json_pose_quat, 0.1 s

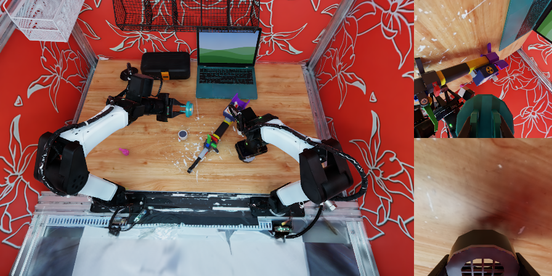R 200 -199 37, 1 2 -100, 34 -94 -2, 62. L 327 69 173, 32 -77 -55, 82 -6 57, 26. Camera -154 -33 869, 46 0 -89, 2 -100 1
{"right": {"position": [0.200, -0.199, 0.037], "rotation": [0.011, -0.985, -0.173, -0.005], "gripper": 0.062}, "left": {"position": [0.327, 0.069, 0.173], "rotation": [0.463, 0.721, 0.506, -0.101], "gripper": 0.026}}

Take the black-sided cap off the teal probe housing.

{"right": {"position": [0.194, -0.199, 0.035], "rotation": [0.005, -0.984, -0.176, 0.008], "gripper": 0.055}, "left": {"gripper": 0.015}}
